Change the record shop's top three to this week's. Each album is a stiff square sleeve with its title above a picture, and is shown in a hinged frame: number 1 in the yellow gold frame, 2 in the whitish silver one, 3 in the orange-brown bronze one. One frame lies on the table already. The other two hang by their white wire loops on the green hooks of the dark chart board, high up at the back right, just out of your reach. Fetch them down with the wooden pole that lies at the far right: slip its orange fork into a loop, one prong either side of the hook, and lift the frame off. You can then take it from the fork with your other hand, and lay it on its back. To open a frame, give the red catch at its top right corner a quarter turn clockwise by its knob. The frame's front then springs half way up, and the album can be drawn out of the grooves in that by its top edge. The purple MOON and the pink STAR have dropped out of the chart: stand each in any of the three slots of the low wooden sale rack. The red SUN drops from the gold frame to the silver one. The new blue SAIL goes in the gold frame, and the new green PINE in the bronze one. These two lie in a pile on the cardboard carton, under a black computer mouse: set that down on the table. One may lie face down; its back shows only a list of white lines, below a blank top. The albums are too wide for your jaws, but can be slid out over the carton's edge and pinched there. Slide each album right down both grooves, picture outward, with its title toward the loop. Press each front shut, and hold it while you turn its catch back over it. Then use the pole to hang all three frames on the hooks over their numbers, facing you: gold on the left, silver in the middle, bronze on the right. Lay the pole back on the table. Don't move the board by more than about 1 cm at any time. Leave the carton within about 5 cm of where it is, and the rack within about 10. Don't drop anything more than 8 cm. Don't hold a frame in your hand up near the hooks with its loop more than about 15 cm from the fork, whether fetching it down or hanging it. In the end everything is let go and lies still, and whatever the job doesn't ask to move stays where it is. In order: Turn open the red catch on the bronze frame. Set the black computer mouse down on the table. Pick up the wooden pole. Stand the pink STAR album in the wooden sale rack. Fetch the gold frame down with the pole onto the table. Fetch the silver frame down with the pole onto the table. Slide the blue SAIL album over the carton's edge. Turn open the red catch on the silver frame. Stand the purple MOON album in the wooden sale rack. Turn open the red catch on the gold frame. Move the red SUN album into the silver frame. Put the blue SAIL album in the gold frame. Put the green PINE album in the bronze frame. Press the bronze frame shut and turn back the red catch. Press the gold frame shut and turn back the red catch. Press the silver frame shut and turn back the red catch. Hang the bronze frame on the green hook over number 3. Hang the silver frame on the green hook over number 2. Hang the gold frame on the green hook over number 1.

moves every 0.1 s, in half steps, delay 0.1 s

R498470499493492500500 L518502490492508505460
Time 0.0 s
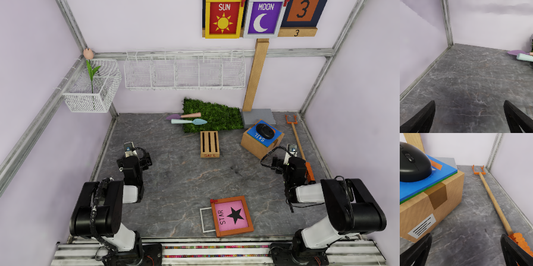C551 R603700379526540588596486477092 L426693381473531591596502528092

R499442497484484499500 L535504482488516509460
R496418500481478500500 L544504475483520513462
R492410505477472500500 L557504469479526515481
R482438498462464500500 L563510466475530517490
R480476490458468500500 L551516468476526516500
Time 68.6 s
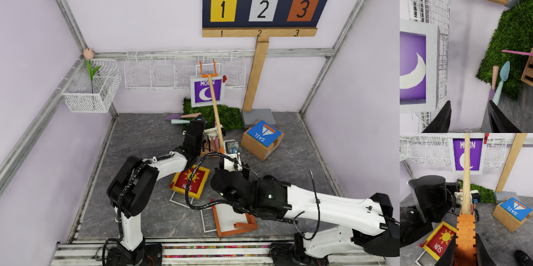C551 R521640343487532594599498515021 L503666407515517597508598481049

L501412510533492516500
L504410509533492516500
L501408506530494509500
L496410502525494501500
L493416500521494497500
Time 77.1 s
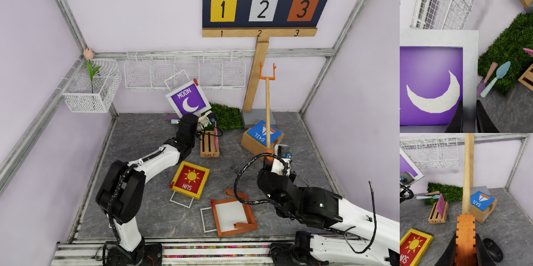C551 R561644343507531595600503492021 L493660407507528596545585472016

R530548540496484491490 L463530468477484469490
R526550537496484491490 L465532469477484472490
R527552536495482492490 L465532469478482470490
R526554535497478493490 L466532467477482469490
R522552533498478496490 L468532468477482472490
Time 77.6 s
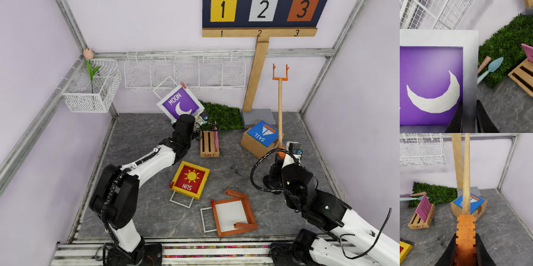C551 R574651350511530595599500488021 L488662404504537593562572468016

R523554531498476496490 L468530468477480472490
R520552532498474499490 L465532469477478472490
R520550529498474499490 L469530471479480473490
R520550524498474499490 L466526472479478473490
R519550523499472502490 L466524472479476473490
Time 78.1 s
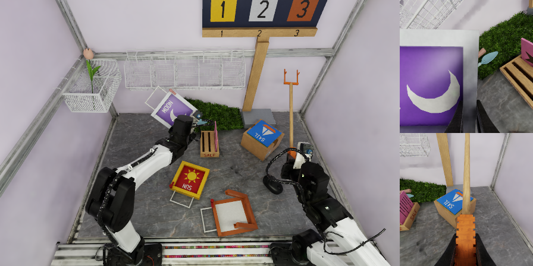C551 R589660356514531594599498486021 L484667400502548588577556468016

R518546520499474502490 L470520472481478474490
R520548517499474502490 L469518474481476474490
R520548517502472501490 L470512477482476472490
R519548514501472503490 L470508479485476474490
R523552512499474502490 L470506479485474474490
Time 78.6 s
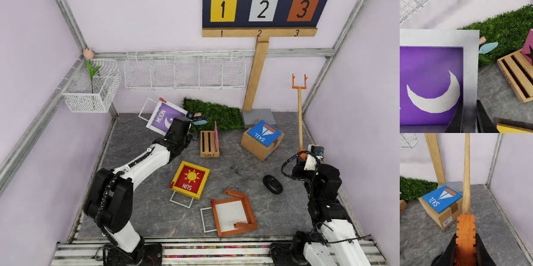C551 R601667358514531594599497486021 L480672397499557582587541473016

R523548509501472503490 L472506478485472474490
R520544505502474501490 L472504480486474477490
R522544502502474501490 L472508480484472476490
R522542499502472501490 L470512479484470476490
R521542497502474501490 L470514479485472479490
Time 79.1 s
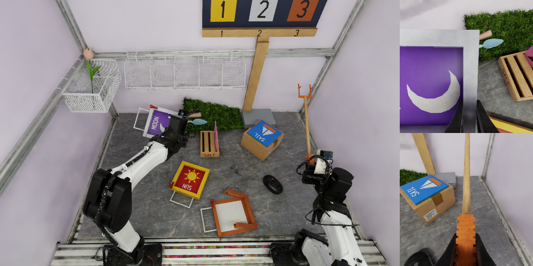C551 R614678359513536592599497487021 L476674395497564577595525484016

R523546493499474502490 L470518479482470480490
R521550492499474502490 L469522478480468478490
R513544494499476502490 L473520483483470482490
R512546500496476502490 L469530481479466480490
R510548506493476503490 L468540480475464480490
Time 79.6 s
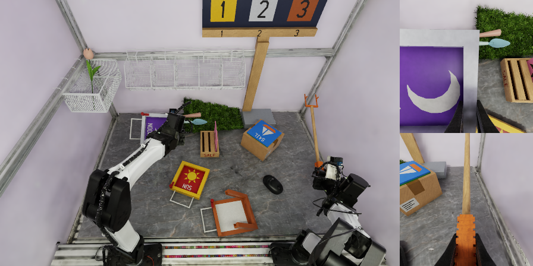C551 R628689357512542590599497488021 L472674393494570571600507501016

R513554520488478504490 L465548481472458478490
R513552532485482502490 L464550478472456478490
R500550549482482503490 L464550475470454479490
R492554559476486504490 L465548473470452479490
R483562565471490505490 L464546475472452480490
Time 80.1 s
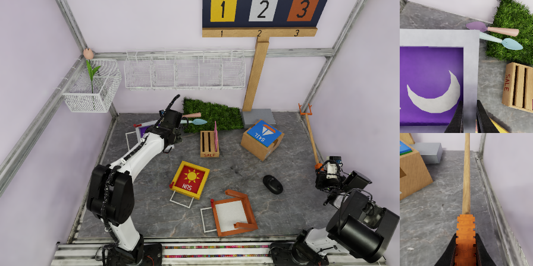C551 R635700362508553585600496494021 L467678393490578561596492525016

R483570562467494508490 L464548475471450482490
R483562534472498511490 L471542475476462490490
R484548507479498511490 L471542475475462491490
R480534487487498513490 L469542471474460489490
R477526488492496514490 L464544475472454488490
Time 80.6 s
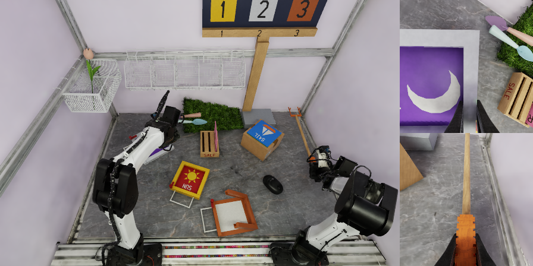C551 R635707373508563577600492496021 L463682393487585551585483549016

R476522490493496515490 L462548474471450489490
R476522490493494515490 L463548472469448490490
R477520491494494513490 L466550472469446490490
R480516495495494511490 L462548470468446492490
R483508497499496509490 L462548467468446494490
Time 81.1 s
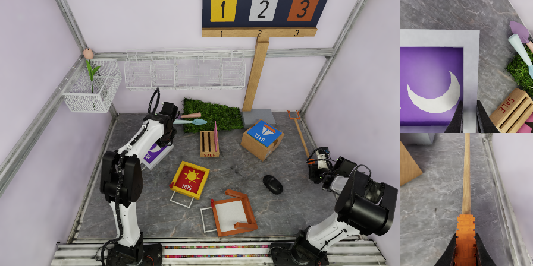C551 R634709372506566575600495496021 L459686395484590540565479573016

R489502498 L463548465468446494490
R496500500 L464548463467444496490
L466546465466444498490
L464546463466444498490
L464550459465446500490
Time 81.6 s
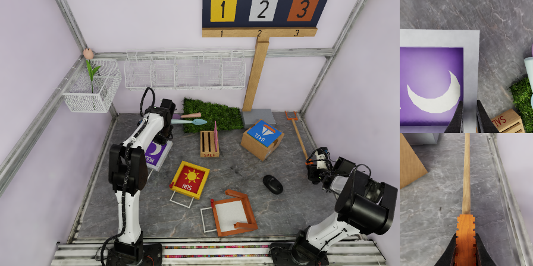C551 R633710372503566575600499498021 L454691398481594527536481591016

L464552456464450501490
L466560453465458504490
L468562452469466504490
L473556448471476505490
L476550452472484506490
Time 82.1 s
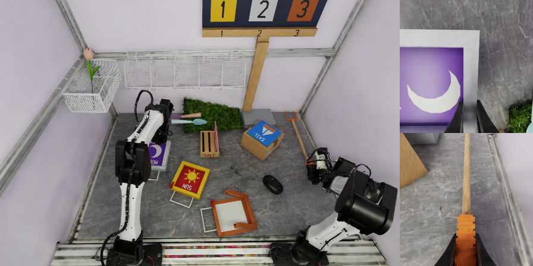C551 R632710372502566575600499498021 L451698400480597516510485598016

L476550452472490506490
L478552451472494506490
L478554451474496508490
L479552454475498506490
L481552455477498507490
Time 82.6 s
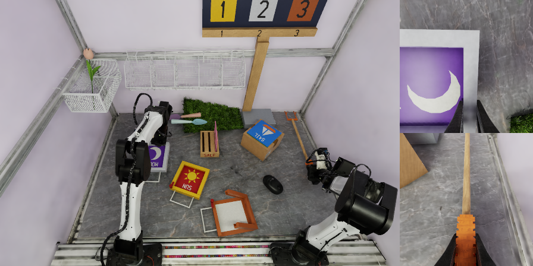C551 R632710372502566575600499498021 L449701399479597514506487599016

L480548457477498507490
L481542458477498507490
L482536456477498507490
L482534456477498507490
L482534453475498506490
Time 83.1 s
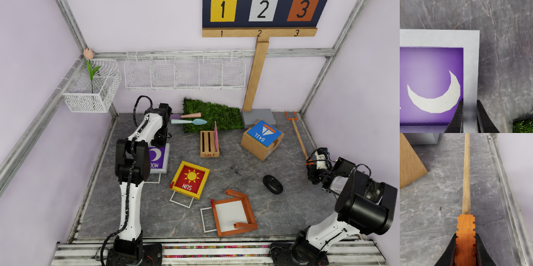C551 R633710372503566575600499498021 L449704400479597514505487599016

L483534452474498508490
L483534452474498508490
L485530453475500506490
L488518459480500506490
L491506473488500504490
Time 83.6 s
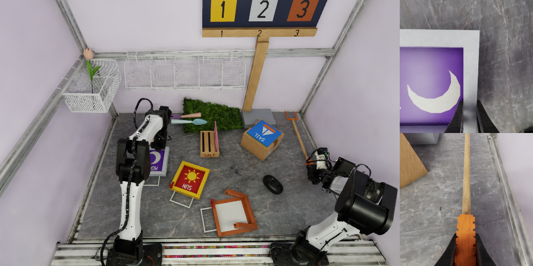C551 R633710372503566575600499498021 L447708396478597508505493600016

L495498485493500503490
L495498492
L497496498
hold
L499496502
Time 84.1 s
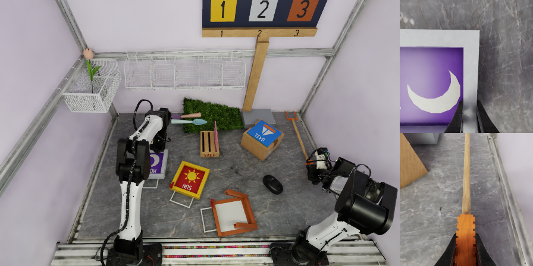C551 R633710372503566575600499498021 L446709393477597503505498600016

L500498504
L501498503
L501498503
L501498503
L501498503
L501498503
L501498503
R500510500 L498506503
R500520500 L495516504
R498528499 L493524503
R499524502 L493526503
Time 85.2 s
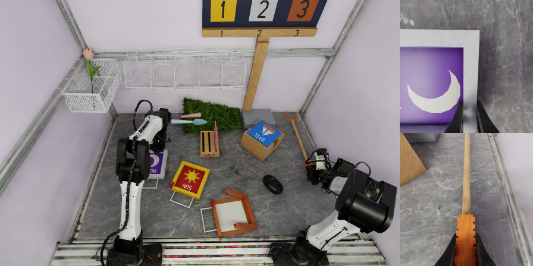C551 R633711372503566575600499498021 L446709393477597503504498600016

R502514504 L495522504
R505508508 L497520505
R503508507 L499520506
R502512504 L497522505
R501510503 L497518505
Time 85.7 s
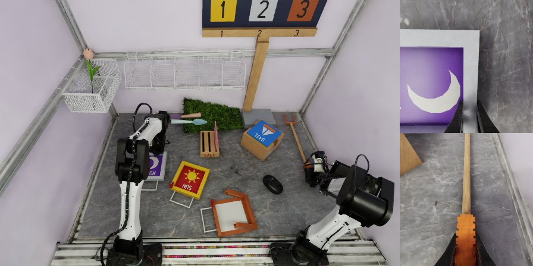C551 R633716371503566575600499498021 L445713393477597503503498600016

R499510502 L498516503
R497512498 L500512504
R494514494 L501508503
R494514494 L501508503
R493514493 L501508503
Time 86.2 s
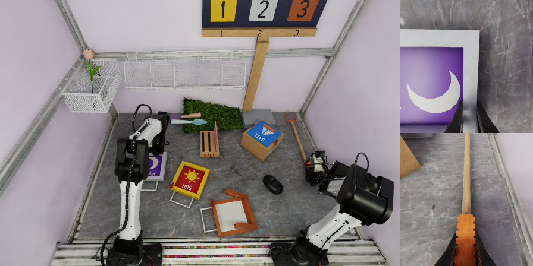C551 R633716373504564577600497497021 L444714393477597504503497600016

R493514493493500503490 L502508501
R493514493493500503490 L500508500
R493514493495500504490 L500506500
R494514491495500504490 L501504498
R494514491495500504490 L500504500
R493514493493500503490
R493514493
R493514493
R494514491
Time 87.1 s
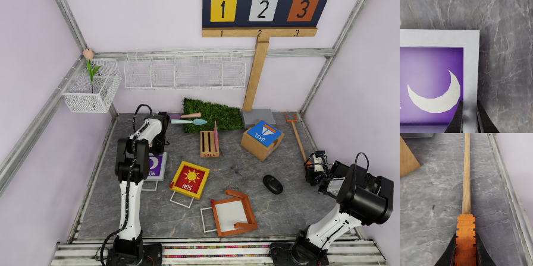C551 R633716373504564577600497497021 L444715394477597504504497600016

R494512491495500504540 L500502500500498500519
R494512491495500504540 L500502500500498500519
R495510492496500502540 L502500501500498500516
R499502494497500501532 L502496501
R501466494497500501527 L510460499502500501500
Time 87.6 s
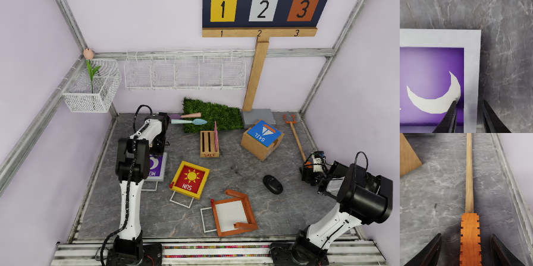C551 R632717373503565576600498498072 L444716393477597503504498600033

R503428495497500501512 L515426498502502501500
R501392498 L517410492501510498500
R506360513505500496500 L512406484501518498500
R494370522501506503500 L506424468497530498500
R479398522492510514500 L499430464498540496500
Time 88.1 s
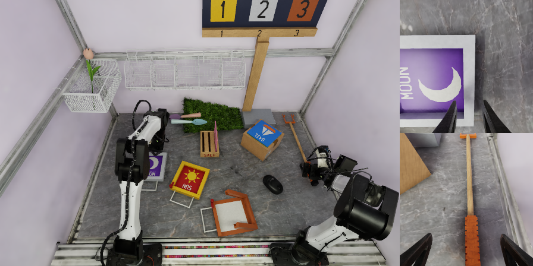C551 R632704372503567574600499497090 L444709393477597503508499600033

R456432529483516527500 L492448460497548493500
R447448533479522534500 L488462459495554492500
R444452538478528536500 L484472469499556490500
R444456541477530537500 L483474475502558489500
R447462540475534541500 L485472479503560488500
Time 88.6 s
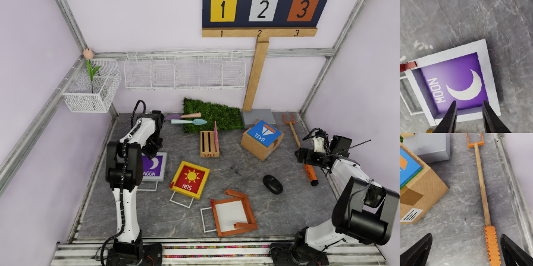C551 R622693379496575566599514490090 L441705384479598501535506594033

R448462538475534541500 L487470483505560489500
R447460540475534541500 L487470483505560489500
R444456541475534541500 L487472480505562489500
R441456541475534541500 L487474480503562488500
R440456540475534541500 L487474480503562488500
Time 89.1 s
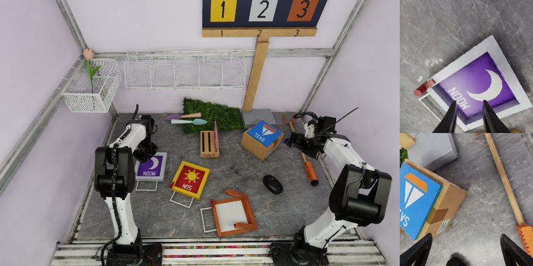C551 R610689389487585552589533470091 L436705377485599502564508576033

R438458539475532541500 L487474480505562489500
R436456538475532541500 L488476478505562489500
R435460537476530542500 L488474478505562489500
R434462534476528542500 L487474480505562489500
R443482528482524536500 L486476477505562489500
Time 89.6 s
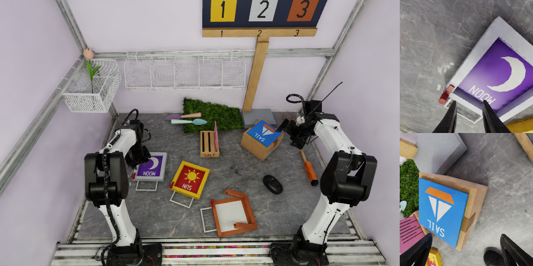C551 R598685398476589540574543448091 L430705369491600501586507550033

R452498524485520531500 L486478477505562489500
R465514514492514521500 L490478482505556489500
R478514517500508514500 L496478488506548490500
R486508519506504509500 L500478493508540491500
R490508520509502508500 L503478492507532493500
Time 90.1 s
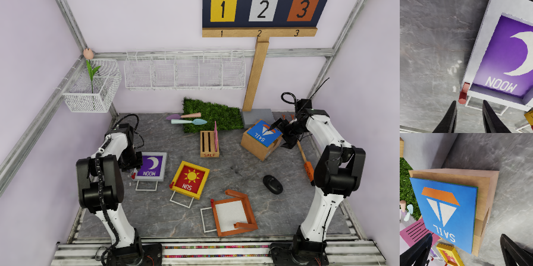C551 R592690400469590532562545435091 L426705364496600499598504521033

R491502523510500506500 L504476498509524494500
R492494521511500505500 L504476498507522493500
R492486521511500505500 L501478494507522493500
R492482521511500505500 L502478489505524491500
R493480519511498505500 L501478487505526491500
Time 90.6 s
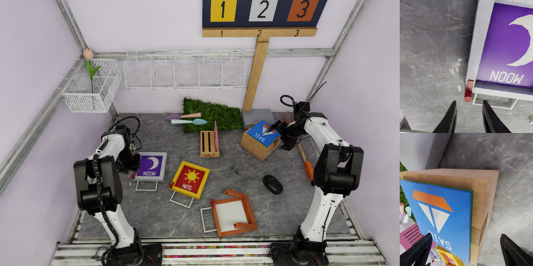C551 R592693400468589532560545434091 L424705362498600498600503507033

R494480517511498505500 L503478488505526491500
R492482516510498504500 L507478493507520493500
R493484515510498504500 L509478496507512493500
R495486511508500503500 L512478500508508495500
R497486508 L512478503508504495500
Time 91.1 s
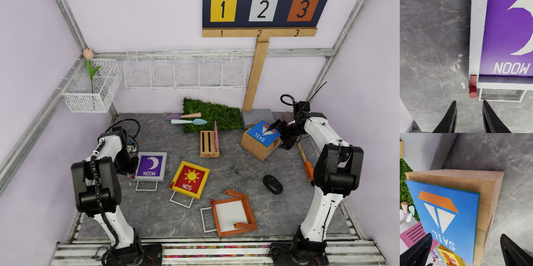C551 R591692401466588534560548436091 L423705359499600497600501496033

R500490504 L512478503508502495500
R500492500 L512478503508502495500
R500492500 L511480502508502495500
R501492498 L508488503505502496500
R501492498 L506498501
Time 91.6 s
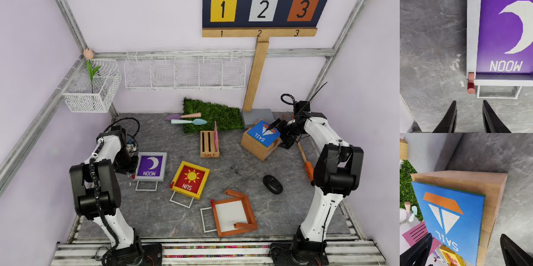C551 R591692402466587535560549437091 L423702360500600500600500495033

R501494498 L503502499
R501494498
R501494498
R501494498
R501494498
R501496498
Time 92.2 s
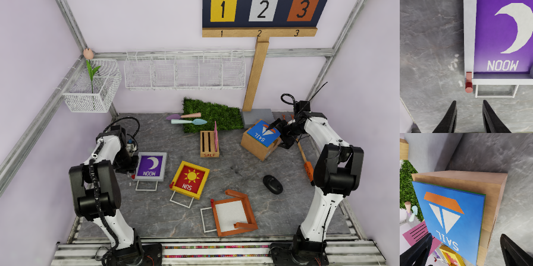C551 R591692402466587536560549437091 L424702360501600501600499495033

hold
hold
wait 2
R500522500 L499518497
R499540502497498498500 L500534493503500499500
R501550503 L499544494
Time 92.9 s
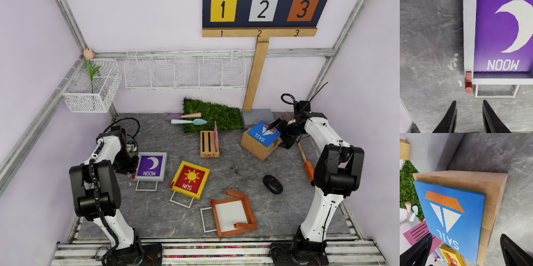C551 R590692402466587536560549437091 L424703359502600500600498495033

R502550508 L498542503509500501500
R503552507 L494534517513500501500
R507550504 L494532522513500501500
R514542497 L492518524512500500500
R520534491 L492510521509498501500
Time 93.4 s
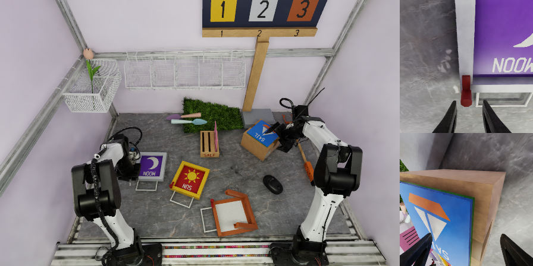C551 R590697401466587536560549437091 L425711356502600499600498494033

R524526484 L494506517507498500500
R528522477 L494506513
R526520476495500497500 L496506510
R529520476493500496500 L496506507
R526520476493500496500 L497506505
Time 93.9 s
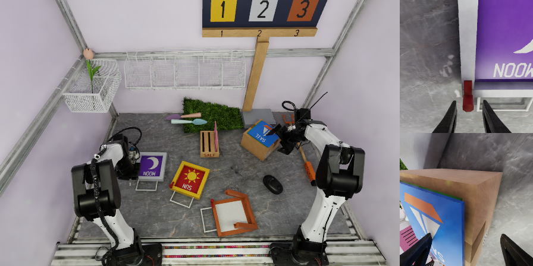C551 R592698400464585537559552439091 L425712357502600502600498494033

R527520475493500496500 L498506503
R529520473493500496500
R529520473491500495500
R526520474491500495500
R523518474491500495500
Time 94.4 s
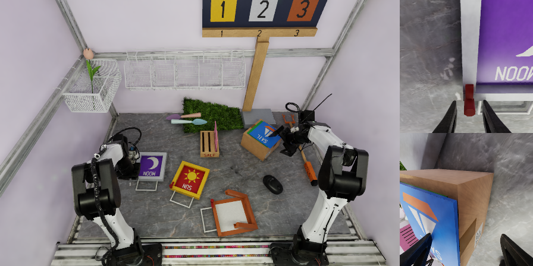C551 R594698397463585538559553439091 L424712358502600503600498495033

R519520477491500495500
R517520480491500495500
R515520483491500495500
R514520485492500497500
R514520485492500497500
